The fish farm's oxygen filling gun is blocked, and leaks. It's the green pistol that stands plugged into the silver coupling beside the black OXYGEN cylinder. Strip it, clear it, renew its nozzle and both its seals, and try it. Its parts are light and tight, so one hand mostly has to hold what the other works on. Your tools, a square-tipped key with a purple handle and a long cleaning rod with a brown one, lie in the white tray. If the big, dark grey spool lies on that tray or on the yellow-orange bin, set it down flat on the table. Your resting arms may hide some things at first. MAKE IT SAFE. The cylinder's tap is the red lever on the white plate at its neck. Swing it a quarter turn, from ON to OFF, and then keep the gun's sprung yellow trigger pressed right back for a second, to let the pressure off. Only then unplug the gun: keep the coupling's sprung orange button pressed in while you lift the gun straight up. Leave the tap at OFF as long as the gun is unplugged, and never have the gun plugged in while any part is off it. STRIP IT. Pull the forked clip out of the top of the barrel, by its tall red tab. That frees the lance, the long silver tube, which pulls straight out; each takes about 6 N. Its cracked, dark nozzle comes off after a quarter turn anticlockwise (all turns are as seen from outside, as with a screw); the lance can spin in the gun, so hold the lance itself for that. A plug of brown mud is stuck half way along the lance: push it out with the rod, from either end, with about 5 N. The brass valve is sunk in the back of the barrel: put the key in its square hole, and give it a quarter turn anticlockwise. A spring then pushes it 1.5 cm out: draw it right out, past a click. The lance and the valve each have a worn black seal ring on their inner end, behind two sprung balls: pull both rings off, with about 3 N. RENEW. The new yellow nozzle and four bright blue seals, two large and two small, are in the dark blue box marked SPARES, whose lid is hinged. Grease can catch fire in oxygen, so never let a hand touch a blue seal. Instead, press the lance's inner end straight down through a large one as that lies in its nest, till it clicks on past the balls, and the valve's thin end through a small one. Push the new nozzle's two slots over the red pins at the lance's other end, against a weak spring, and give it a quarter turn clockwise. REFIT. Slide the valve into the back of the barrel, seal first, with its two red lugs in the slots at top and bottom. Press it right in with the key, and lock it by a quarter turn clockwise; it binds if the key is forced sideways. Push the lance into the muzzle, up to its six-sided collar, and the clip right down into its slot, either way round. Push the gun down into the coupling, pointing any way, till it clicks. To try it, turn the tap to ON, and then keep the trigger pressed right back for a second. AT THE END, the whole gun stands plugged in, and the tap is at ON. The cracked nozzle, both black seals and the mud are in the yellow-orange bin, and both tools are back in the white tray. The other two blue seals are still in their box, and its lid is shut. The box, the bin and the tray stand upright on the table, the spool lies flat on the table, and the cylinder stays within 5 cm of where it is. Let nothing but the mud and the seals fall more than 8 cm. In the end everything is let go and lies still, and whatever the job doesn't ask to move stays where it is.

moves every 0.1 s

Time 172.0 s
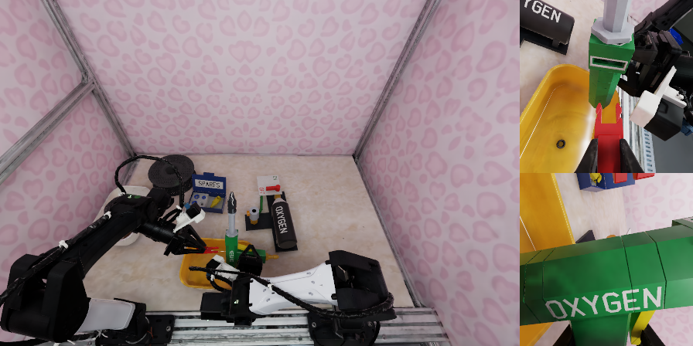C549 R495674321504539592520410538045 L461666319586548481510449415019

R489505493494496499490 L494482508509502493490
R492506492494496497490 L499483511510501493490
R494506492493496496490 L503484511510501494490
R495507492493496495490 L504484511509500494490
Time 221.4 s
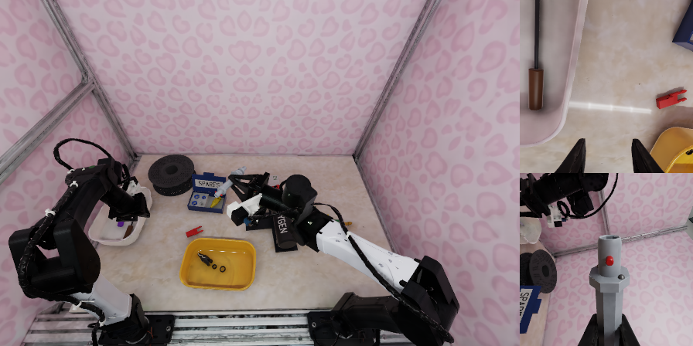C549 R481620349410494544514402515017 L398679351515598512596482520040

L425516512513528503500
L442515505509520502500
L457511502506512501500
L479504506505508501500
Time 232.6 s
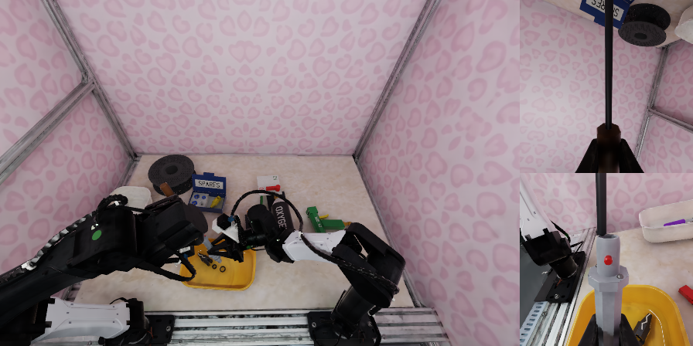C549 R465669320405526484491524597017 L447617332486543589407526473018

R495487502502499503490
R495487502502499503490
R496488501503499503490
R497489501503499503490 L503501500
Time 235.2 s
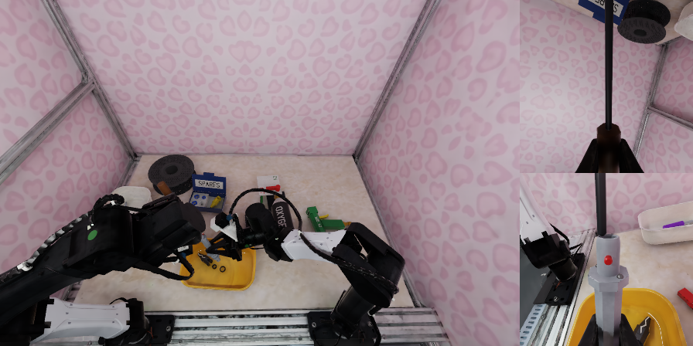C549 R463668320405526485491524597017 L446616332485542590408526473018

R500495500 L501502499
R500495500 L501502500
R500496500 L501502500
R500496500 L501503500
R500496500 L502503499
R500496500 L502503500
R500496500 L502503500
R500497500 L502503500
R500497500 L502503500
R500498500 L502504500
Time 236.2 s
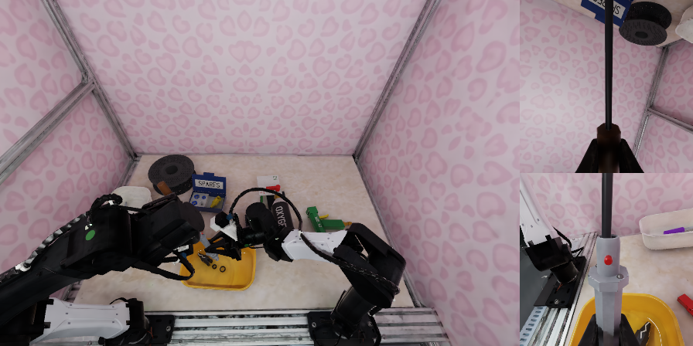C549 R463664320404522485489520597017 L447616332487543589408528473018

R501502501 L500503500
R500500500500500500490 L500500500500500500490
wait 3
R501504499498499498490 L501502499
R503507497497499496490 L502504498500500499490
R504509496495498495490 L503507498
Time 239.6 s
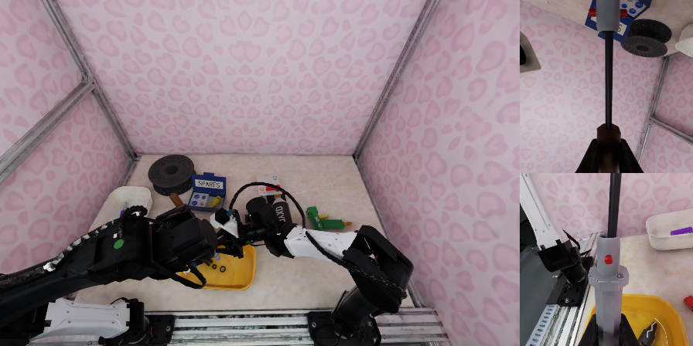C549 R464662319405525480486525596017 L451625331488544589408528474018

R502508500498501498490 L498497500
R501508500498501498490 L499497500
R501507500 L498497501
R501507500 L498497500
R501507500 L499497500
R501506500 L499497500
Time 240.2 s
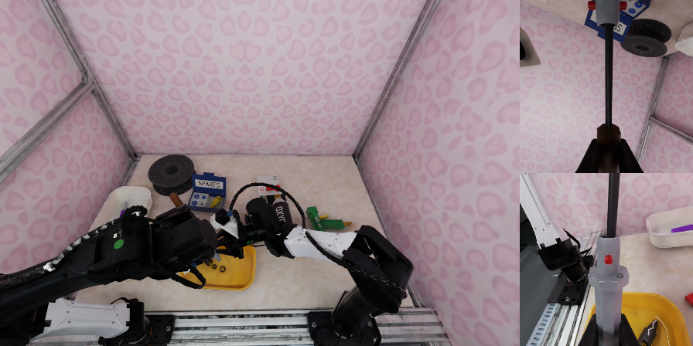C549 R465663318406526479486526595017 L451625330488544589408528474018

R501505501 L499497501
R500503501 L499497501
R500502502 L499497500
R499502501 L500498500
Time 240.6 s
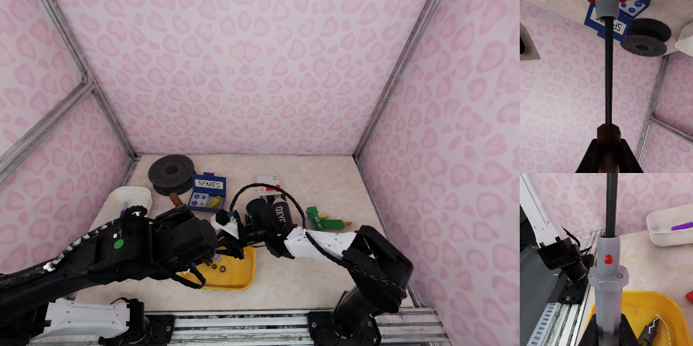C549 R465663318406526479487527595017 L451625331488544589408528473018

R499502501 L500498500
hold
hold
hold
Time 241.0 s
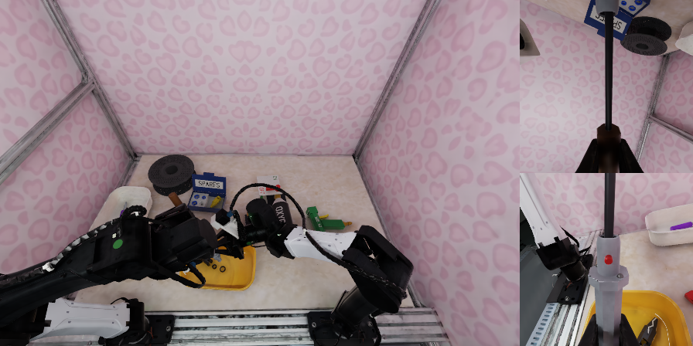C549 R465664319406527480487527595017 L451625331487544589408528473018

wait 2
L501502500
R500501501 L502504499500499499490
R499499501 L503508498
R499497501501500501490 L504511498499500499490
R498492501503499503490 L506515497497501499490
R497488503504500505490 L509520496495502500490
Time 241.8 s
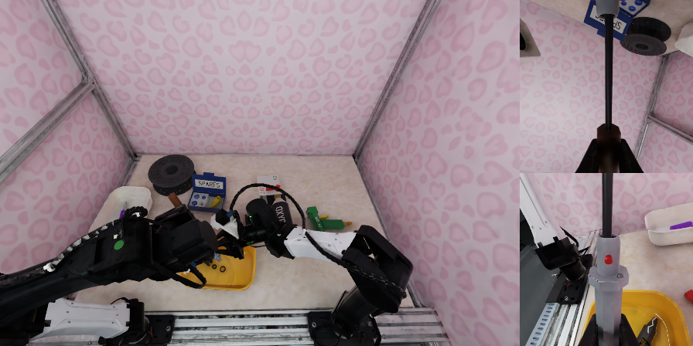C549 R465664319406527480488527595017 L451625330487543589408529473018

R497484503505499506490 L510522495494502500490
R496481503506499507490 L511524494493503500490
R496480503506499507490 L511525494493503500490
R496479503506500507490 L512525494493503501490
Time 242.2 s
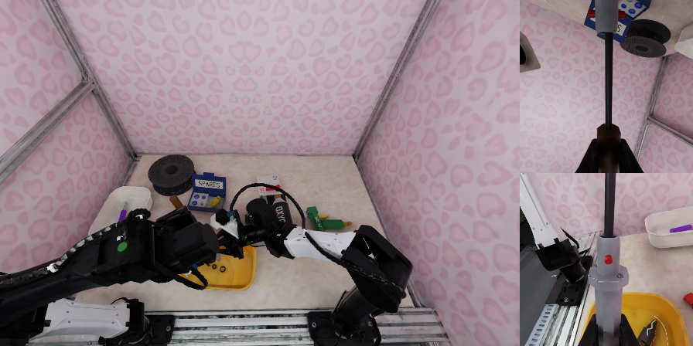C549 R464663319405526480487526596017 L451627330487543589408529473018

R496480503506500506490 L512526494494502500490
R497480503505499506490 L513527494494502500490
R498484502504499504490 L514527495495501499490
R498488501503499503490 L514527495496501499490
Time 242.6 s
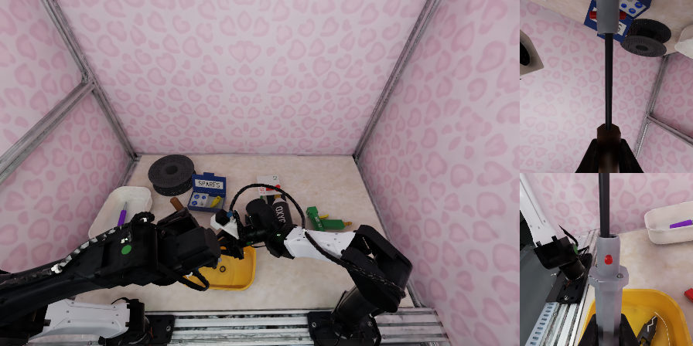C549 R465665319406528480488528595017 L452628329487542590408529473018

R498490500502499503490 L515528495497501499490
R498491500502499502490 L516529495497501498490
R498492500502499503490 L516530495497501499490
R499493500502499502490 L514529495497500499490
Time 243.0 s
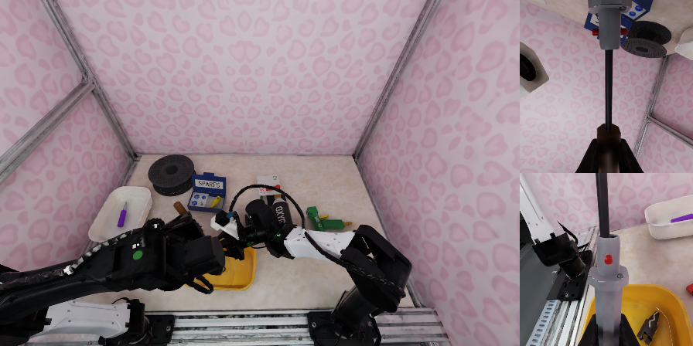C549 R465666318407529480489529595017 L453632329486540591408529473018

R498492501502499503490 L512526496496501499490
R497489501502499504490 L513525496495502500490
R497487501502499504490 L513523496495502501490
R497486501502499504490 L513522496495502501490
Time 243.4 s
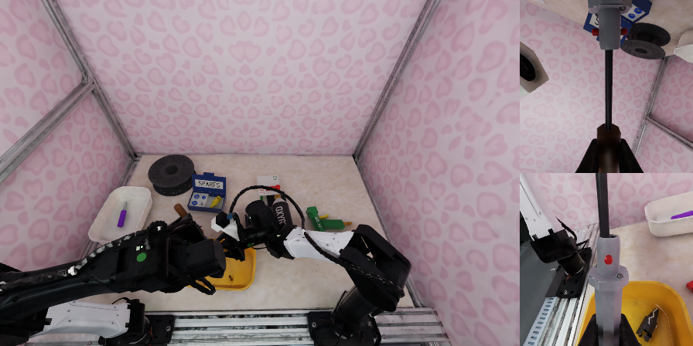C549 R466668318407530480489529595017 L453633328486540591409530473018

R497485502502500504490 L513521496495502501490
R497485501502500504490 L512521496495502501490
R497486501502500504490 L512521496495502501490
R497486502501500504490 L512521496495503501490
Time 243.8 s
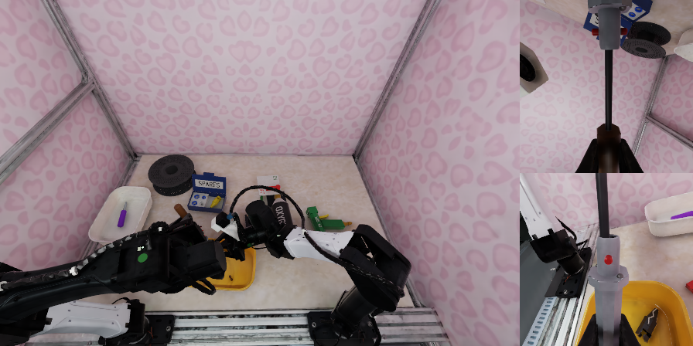C549 R466668318407530480489529595017 L453633328486539591408530473018

R497486502501500504490 L512520497494502500490
R497486502502500504490 L510518497494502499490
R496486502502500504490 L510517496493503499490
R497486502502500504490 L510517496493503499490
R497486502502500504490 L510517496493503499490
R497486502502500504490 L511518496493503500490
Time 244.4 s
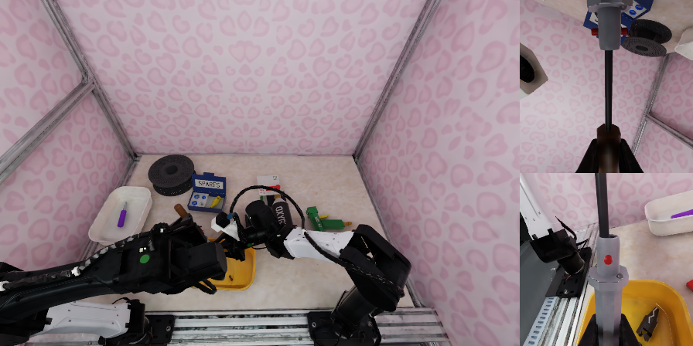C549 R466668318407530480489530595017 L453633328485537592409530473018

R497486502502500504490 L511518496493503500490
R497487502502500504490 L511518496493503500490
L507511498495502499490
R505520496499499495490 L497501499
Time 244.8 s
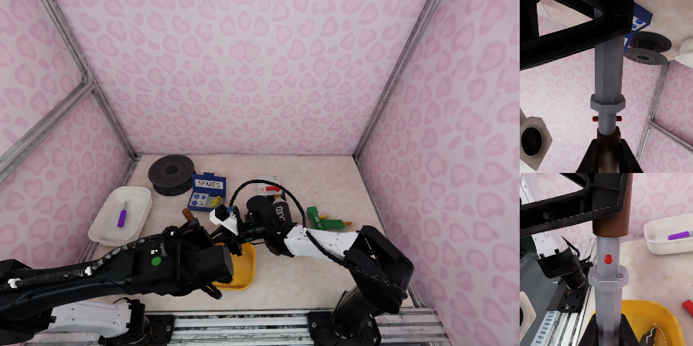C549 R464659320405523481487527595017 L457638328487542590407528474018

R505520496500499495490 L497502499
R505520497500499495490 L498502499
R504518498501500495490 L498500499
R503516499501500496490 L497498500
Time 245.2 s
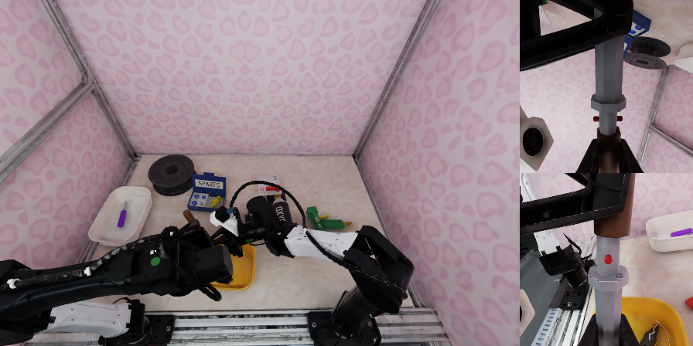C549 R464660319405524480487528595017 L457639327489544589408528474018

R503515499501500496490 L497497500
R502513500500500496490 L497496501
R502512499499500497490 L497495501
R502511499498500497490 L497495502503499501490
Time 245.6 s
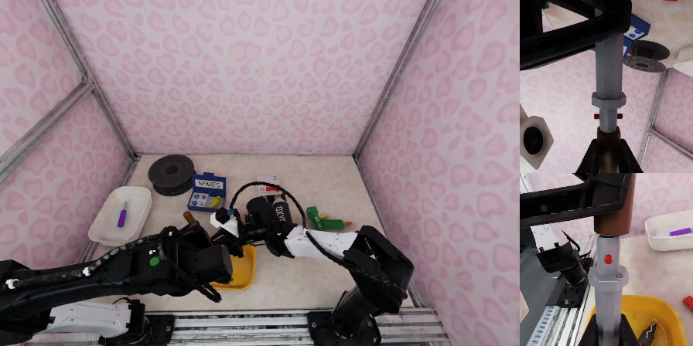C549 R464662319405525480487525596017 L457640327489546588408528474017

R501510499498500497490 L497495502503499501490
R501507499498500498490 L497495502
R500504500497500498490 L498495502
R499503500497500499490 L498496502
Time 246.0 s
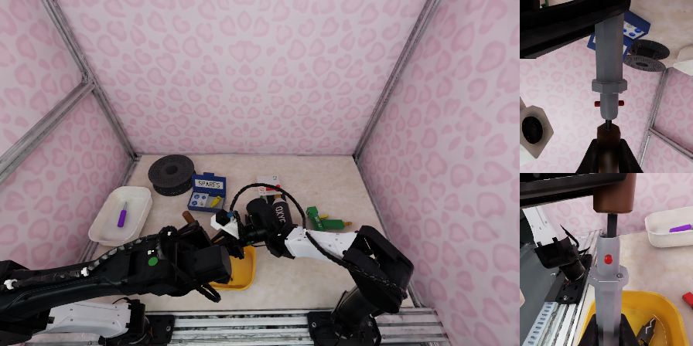C549 R465664319406527480487525596017 L457639327489545588408529474017

R499502500497500499490 L498496502
L499497501
R499497500 L499497501
R499496500 L500498501
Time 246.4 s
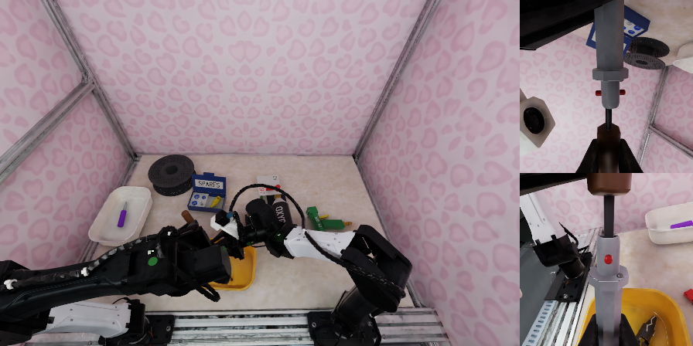C549 R465665319406528480487526596017 L456639327489544589408528474017

R499496500 L501498501
R499496500
R499496500
R499496500
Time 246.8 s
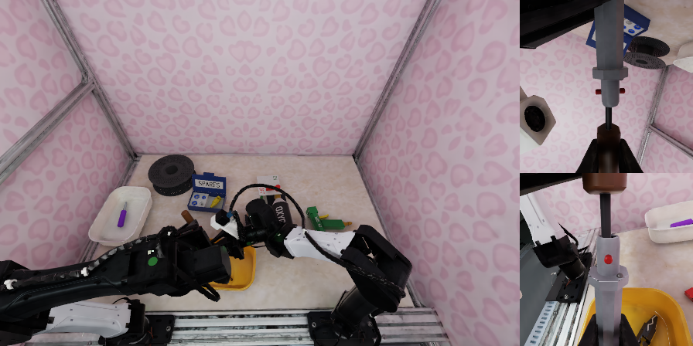C549 R465665319406528480488528595017 L456639327488544589408528474018

R500496500
R500497500
R500498500 L499496501
R500499499499500500490 L498494502501500502490
R501502498 L494489503501500503490
R501504498498500498490 L491484504501500504490
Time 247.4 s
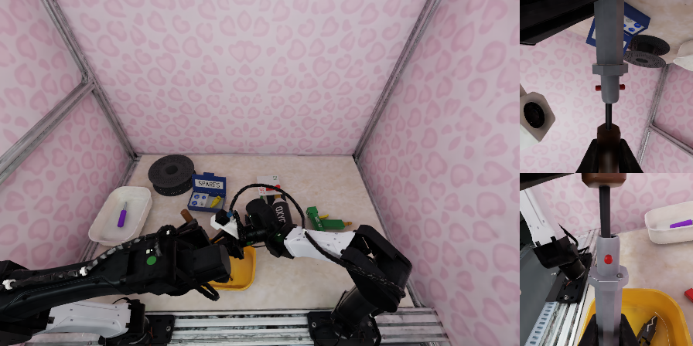C549 R465664319406527480488527595017 L456637327488544589407528474018

R502505498 L488478506500500504490
R502506498498500498490 L485474506499501505490
R502505497498499498490 L483468507498502504490
R502505496 L482466507498502504490
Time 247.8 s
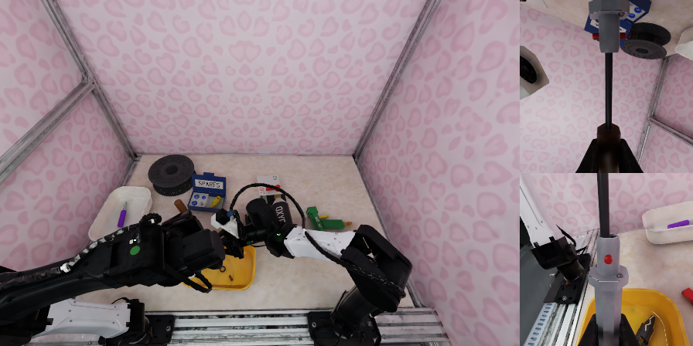C549 R465665320406528481489528596017 L453628330487543589408527473018

R501504496 L482465506497503504490
R501502496 L485468505496503505490
R500499497500499501490 L487472505495504503490
R499496498501499502490 L489475505494504501490
